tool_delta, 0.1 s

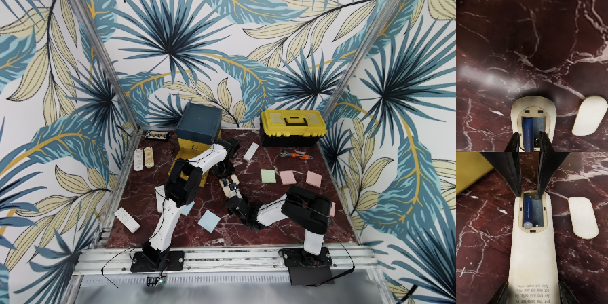R 64 888 385, -31 60 74, 92 -1 39, 44. L 21 859 475, 3 100 -4, 92 -2 40, 18. Camera 901, 4 80 60, 100 -5 0

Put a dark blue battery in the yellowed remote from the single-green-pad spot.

R502499500500501501456 L500500498500500500499
